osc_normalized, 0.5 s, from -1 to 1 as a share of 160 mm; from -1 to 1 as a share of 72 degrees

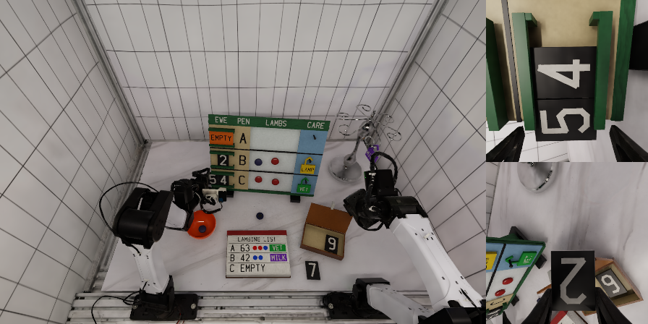R 256 -301 174, 49 0 -87, -76 -49 -43, 43. L 440 202 86, 89 -34 -30, -31 2 -95, 88. Camera -142 57 885, 65 0 -76, 0 -100 -1

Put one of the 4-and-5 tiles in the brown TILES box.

[0.000, 0.000, 0.000, 0.000, 0.000, 0.000, 0.30, 0.014, 0.002, 0.007, 0.000, 0.000, 0.000, -0.88]
